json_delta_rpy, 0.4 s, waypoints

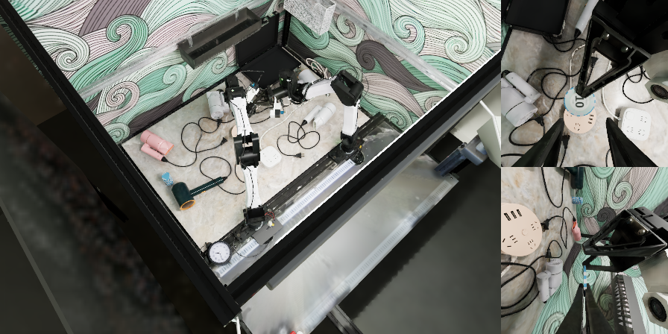R 410 -43 184, 34 92 -18, -3 20 98, 3. L 399 7 184, 8 -50 -86, -97 -22 4, 56. Camera -303 601 1401, 34 -30 -89, -64 -77 1

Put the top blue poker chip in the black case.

{"right": {"position": {"x": 8.3, "y": -62.9, "z": -2.5}, "rotation": {"roll": -3.0, "pitch": 5.5, "yaw": -8.8}, "grip": 0.00}, "left": {"position": {"x": 3.7, "y": 72.1, "z": 15.0}, "rotation": {"roll": 1.0, "pitch": -0.4, "yaw": 13.2}, "grip": 0.61}}
